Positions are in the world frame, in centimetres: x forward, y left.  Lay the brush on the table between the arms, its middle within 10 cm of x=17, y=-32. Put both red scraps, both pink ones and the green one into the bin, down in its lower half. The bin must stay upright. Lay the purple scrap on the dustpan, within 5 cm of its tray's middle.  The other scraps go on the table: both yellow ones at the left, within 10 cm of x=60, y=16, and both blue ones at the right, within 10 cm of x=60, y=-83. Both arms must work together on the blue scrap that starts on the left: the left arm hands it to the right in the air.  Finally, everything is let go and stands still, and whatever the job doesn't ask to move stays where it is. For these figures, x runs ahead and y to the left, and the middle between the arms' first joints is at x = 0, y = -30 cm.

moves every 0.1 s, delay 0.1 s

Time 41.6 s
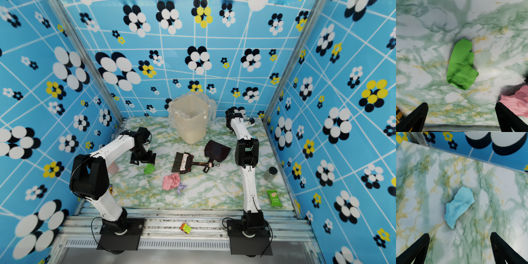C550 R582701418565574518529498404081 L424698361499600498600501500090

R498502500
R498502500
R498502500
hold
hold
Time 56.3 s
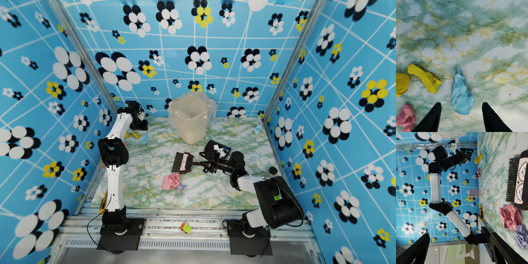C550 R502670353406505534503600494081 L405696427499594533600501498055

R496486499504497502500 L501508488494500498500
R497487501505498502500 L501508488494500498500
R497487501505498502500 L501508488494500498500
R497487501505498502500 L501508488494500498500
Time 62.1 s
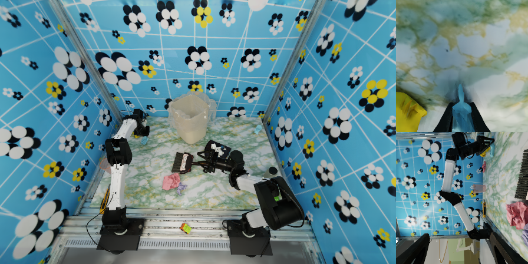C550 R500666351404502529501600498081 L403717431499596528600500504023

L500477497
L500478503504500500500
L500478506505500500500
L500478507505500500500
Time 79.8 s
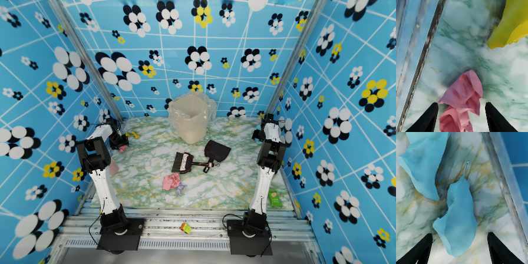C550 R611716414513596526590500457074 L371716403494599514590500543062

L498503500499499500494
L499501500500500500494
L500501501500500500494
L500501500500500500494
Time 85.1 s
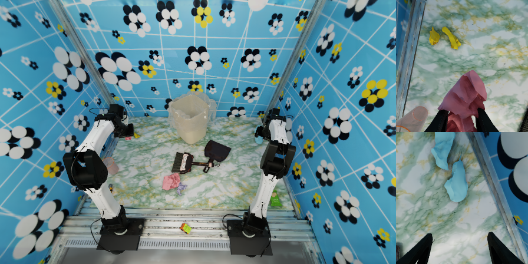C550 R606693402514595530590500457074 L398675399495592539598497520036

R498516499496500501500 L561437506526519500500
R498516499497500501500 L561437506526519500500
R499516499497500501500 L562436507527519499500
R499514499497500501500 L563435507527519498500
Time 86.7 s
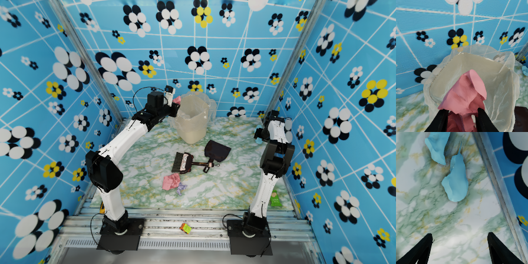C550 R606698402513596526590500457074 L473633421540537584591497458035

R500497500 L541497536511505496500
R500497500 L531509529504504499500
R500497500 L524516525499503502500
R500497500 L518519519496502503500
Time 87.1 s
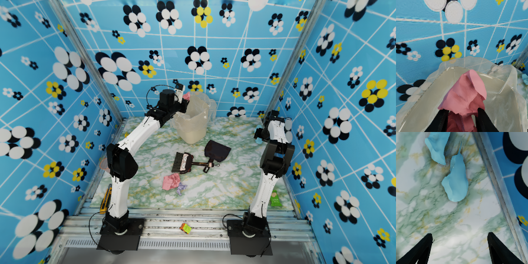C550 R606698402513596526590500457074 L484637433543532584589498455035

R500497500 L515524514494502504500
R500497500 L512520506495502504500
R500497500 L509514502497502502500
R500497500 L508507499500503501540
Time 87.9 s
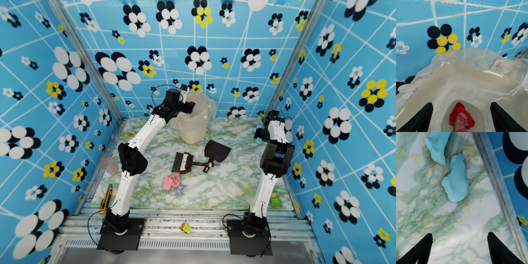C550 R606698402513596526590500457074 L487644437542540581589498455077

R500498500 L506497502503502499500
R500498500 L504498502
R500498500 L502500502
L501503501
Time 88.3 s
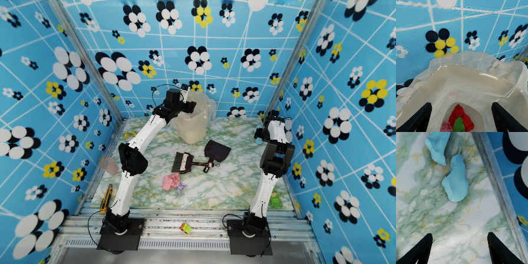C550 R606697402513596526590500457074 L489642437544538582588499453080

L500504501
hold
hold
hold
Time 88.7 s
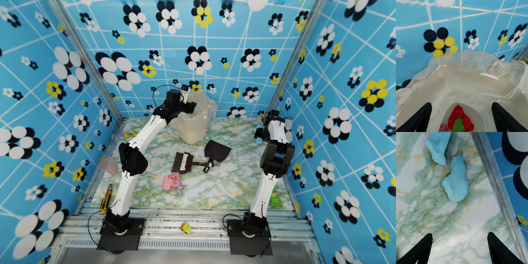C550 R606697402513596527590500457074 L489644437544538581588499453080

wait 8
L495489490
L490479480
L481470459
L472450441503500499500
L467440427503502502500
L468438423503504505500
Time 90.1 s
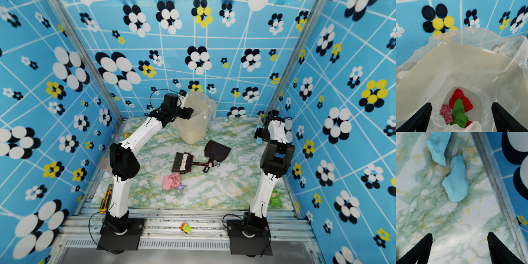C550 R606697402513596527590500457074 L483646426542547578588499453080

L470464421497507512500
L471500418487510519500
L474535419480513524506
L475554420477514526505
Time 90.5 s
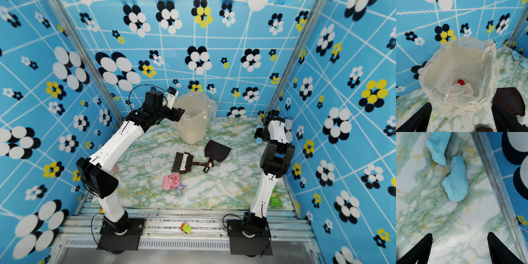C550 R606697402513596527590500457074 L473630404543549576585507448082

L477566422476516527500
L478567424477517526500
L479566427478518524500
L479566429478519522500
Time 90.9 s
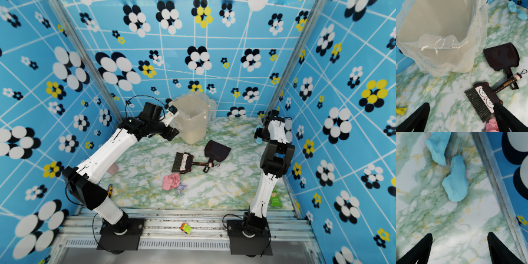C550 R606697402513596527590500457074 L467648384537573557574514434085

L479566431478519521505
L480565431478520520505
L480564430478521519500
L479563430477522518500
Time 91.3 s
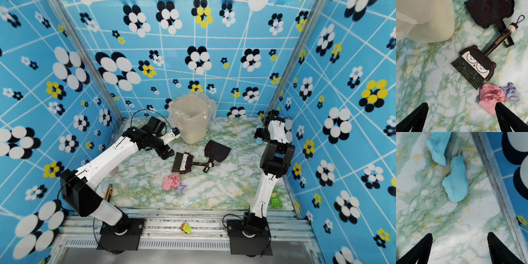C550 R606697402513596527590500457074 L462668366528590534557513419089

L479561431479521516500
L478560432480520514500
L481549440486515509500
L485537452491511505500
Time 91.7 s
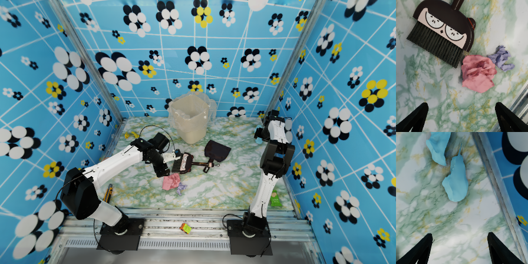C550 R606697402513596527590500457074 L457687351518598513541504409089

L491518470496506502500
L495506483498504500500
L497501489
L495501487497501501500
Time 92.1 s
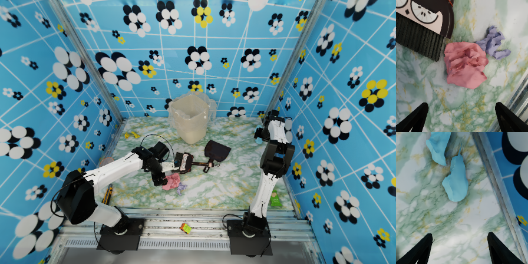C550 R606697402513596527590500457074 L454695342515599506533501405089

L493502486496501502500
L493502485496501502500
L493502486496501502500
L494502488496500502500
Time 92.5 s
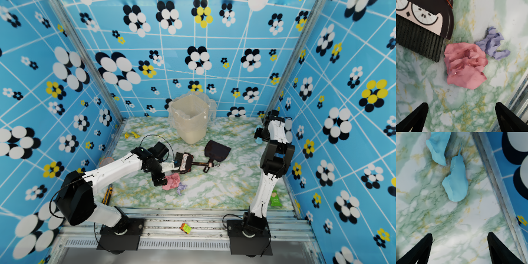C550 R606697402513596527590500457074 L454695341516598506532501405089

L496502492497500502500
L498501495
L499501498
hold
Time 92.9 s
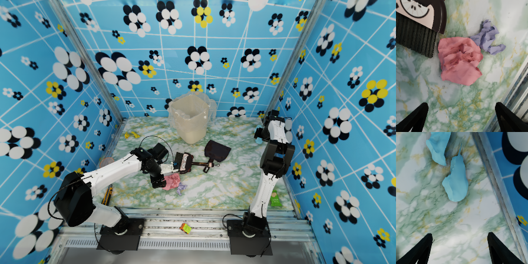C550 R606697402513596527590500457074 L453696339515599504531499405089

hold
hold
L504514502500498500500
L508529503
L510542504
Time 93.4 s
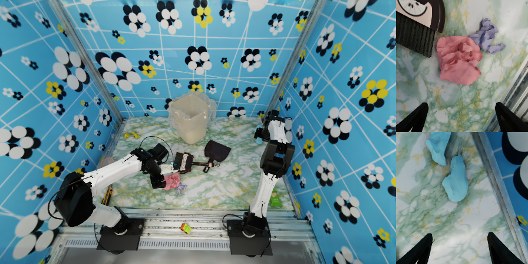C550 R606697402513596527590500457074 L453697338514599503531498405089

L513548508
L513540511503498498500
L513531514504498497500
L512522514505498497500
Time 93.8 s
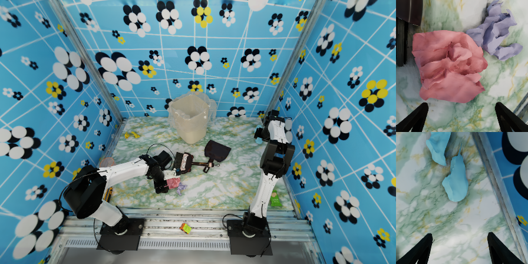C550 R606697402513596527590500457074 L454710336512599500531496405089

L510518513504498498500
L506515508503499499500
L503512505
L502509504502499500495
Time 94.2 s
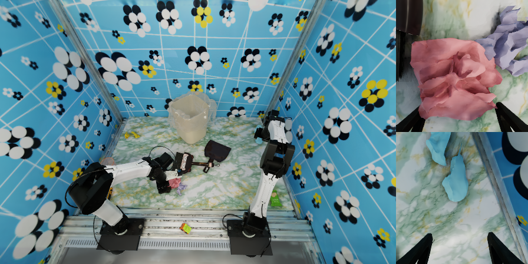C550 R606697402513596527590500457074 L456715338514599502532498405089

L502507504501499500495
L502505504501499500494
L501505504501499501494
L501505503500499501494
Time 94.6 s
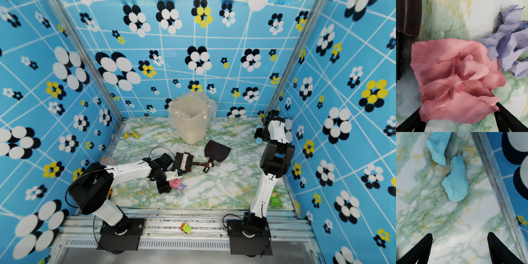C550 R606697402513596527590500457074 L456716338515599503532498405083

L501505503500499501494
L500505503500499501494
L500502503501500500494
L501501502501500500494
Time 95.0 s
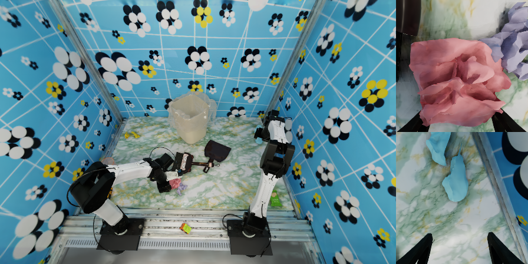C550 R606697402513596527590500457074 L456717339515599503533498406076

L501501501500500500494
L500501500500500500494
L500501500500500500495
L500501500500500500495
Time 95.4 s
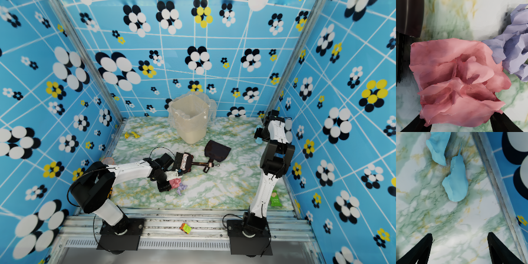C550 R606697402513596527590500457074 L457717339515599504533499406071

L499488499500500500507
L498475499
L497476498
L499477500
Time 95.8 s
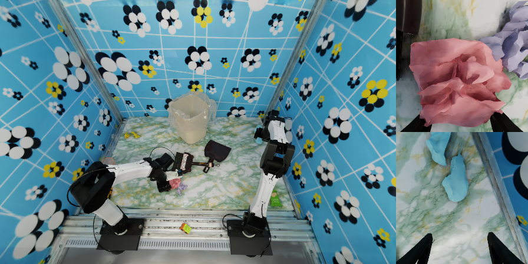C550 R606697402513596527590500457074 L456716339514599503533498406071

L500482501
L500486501
L501486503
L502486503
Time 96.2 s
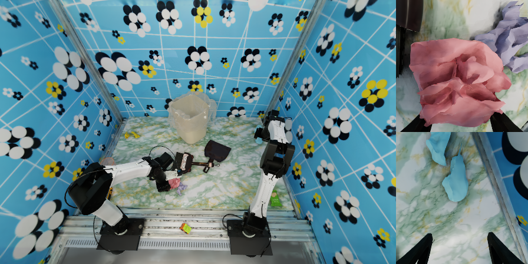C550 R606697402513596527590500457074 L455714338513599502533498406071

L502487504
L501492502
L500497501
hold
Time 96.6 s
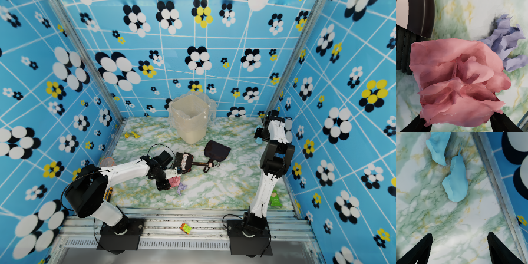C550 R606697402513596527590500457074 L456711339515599504533499406071

hold
hold
hold
L499486501
L497472502501498499500
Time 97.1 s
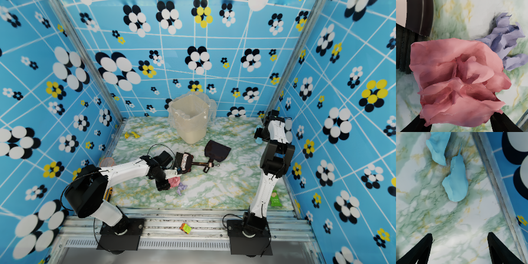C550 R606697402513596527590500457074 L456710339514599504533499406071

L499449511505495496500
L498434518509491493500
L499429527512487491500
L500432532514484489500
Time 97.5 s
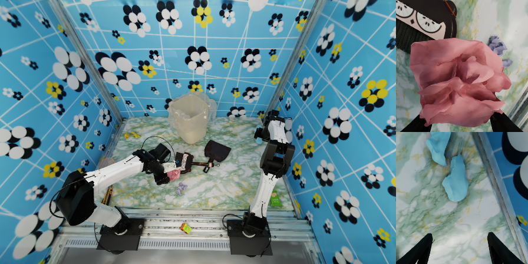C550 R606697402513596527590500457074 L458694344521597513537504407071

L501437536514482488500
L502438540515482486500
L504434544517482485500
L506431546519482483500
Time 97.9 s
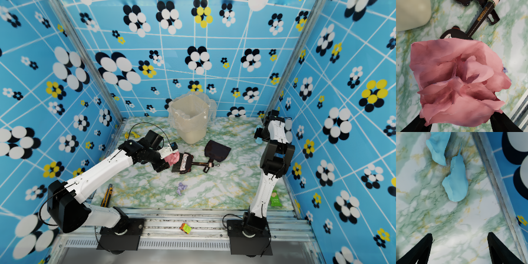C550 R606697402513596527590500457074 L459672355531590532552512416071

L508428548520483482500
L508426551521483480500
L510424555522484479500
L511426558522484479500
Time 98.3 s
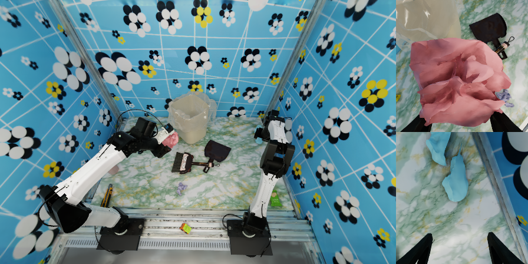C550 R606697402513596527590500457074 L461651367539576552567515427071

L516436565521486479500
L519444569521487479500
L521457569520488480500
L521463565519490481500
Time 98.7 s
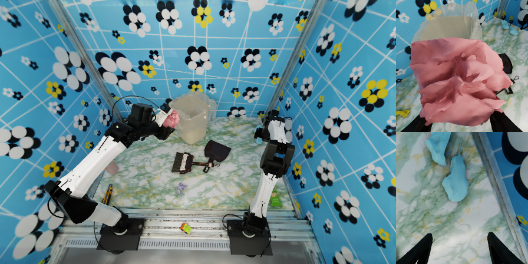C550 R606697402513596527590500457074 L466634383544559568578513439070

L521468562519492481500
L521468562520492481500
L521471561521493480500
L522473561521493480500
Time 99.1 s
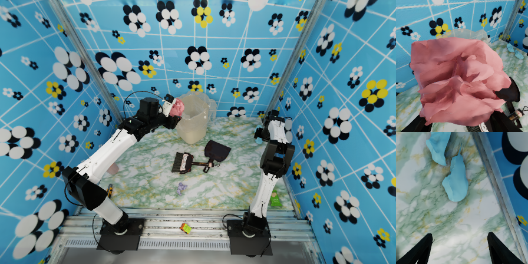C550 R606697402513596527590500457074 L472631396546547575583508444070

L522474560520494481500
L521472560520495482500
L520476558518495485500
L518482555516496487500
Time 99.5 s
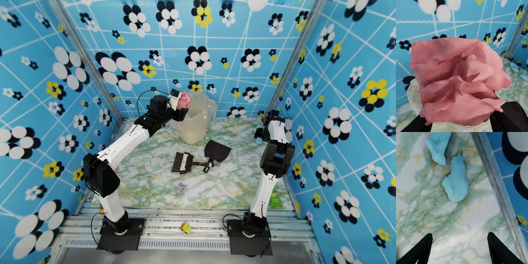C550 R606697402513596527590500457074 L481632414548531582586502449070

L515494547510496492500
L512505541504497496500
L509513534498497500500
L507521530492497503500
